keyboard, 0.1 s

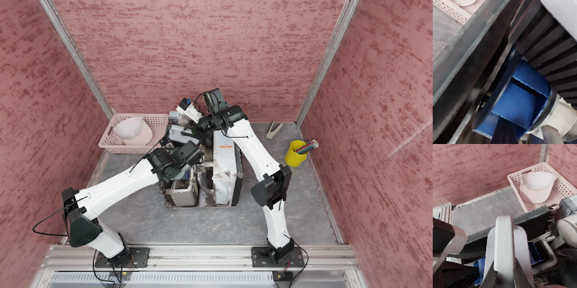R -126 560 503, -83 54 13, 28 20 94, 15. L -146 657 423, -10 76 64, 85 -27 46, 0. Camera 885, 0 79 62, 100 0 0

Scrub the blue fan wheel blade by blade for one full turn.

R> d10 s3 x15 L> w1
